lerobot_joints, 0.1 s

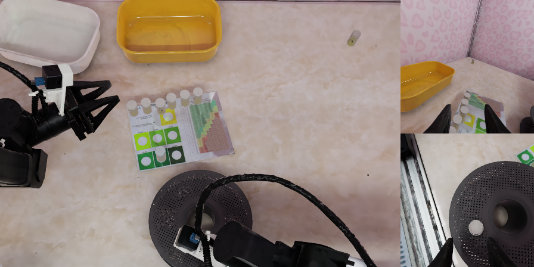R joints 68 63 36 -27 -2 -1, 105 -36 108, 19 55 -81, 94 -34 -2, 42. L joints -1 116 39 82 61 -17, 406 153 150, 48 -88 3, -86 -46 23, 42. Camera 20 -6 877, 38 -2 -92, -1 -100 2
{"right_j1.pos": 67.8, "right_j2.pos": 63.2, "right_j3.pos": 35.8, "right_j4.pos": -26.6, "right_j5.pos": -1.8, "right_j6.pos": -1.2, "right_grip.pos": 45, "left_j1.pos": -0.5, "left_j2.pos": 116.5, "left_j3.pos": 39.1, "left_j4.pos": 82.2, "left_j5.pos": 61.0, "left_j6.pos": -17.0, "left_grip.pos": 45}

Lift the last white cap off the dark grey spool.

{"right_j1.pos": 67.8, "right_j2.pos": 62.5, "right_j3.pos": 35.1, "right_j4.pos": -23.3, "right_j5.pos": 0.8, "right_j6.pos": -0.2, "right_grip.pos": 46, "left_j1.pos": -0.5, "left_j2.pos": 116.5, "left_j3.pos": 39.1, "left_j4.pos": 82.2, "left_j5.pos": 61.0, "left_j6.pos": -17.0, "left_grip.pos": 46}
